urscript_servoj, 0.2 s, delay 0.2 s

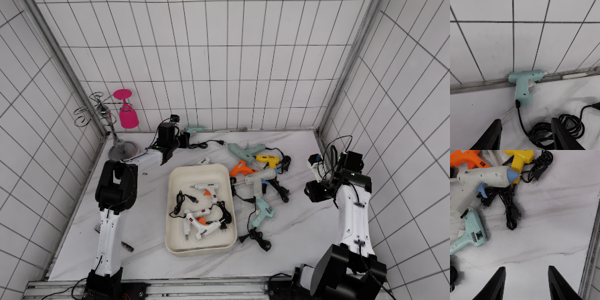R joints -24 74 64 -57 -18 -35, 286 -375 172, 47 13 -87, 26 -96 0, 47. L joints -16 136 101 8 -1 -7, 639 134 95, 86 -22 -46, -20 -98 10, 55. Camera -134 -61 891, 65 0 -76, -1 -100 -1
servoj([-0.4228, 1.2853, 1.1225, -0.9887, -0.3227, -0.6154]) # right
rq_move(128) # right
servoj([-0.2719, 2.3822, 1.7703, 0.1388, -0.0167, -0.1184]) # left
rq_move(106) # left

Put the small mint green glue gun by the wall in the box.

rq_move(126) # right
servoj([-0.2623, 2.5855, 2.0277, 0.0911, -0.0059, -0.1177]) # left
rq_move(102) # left
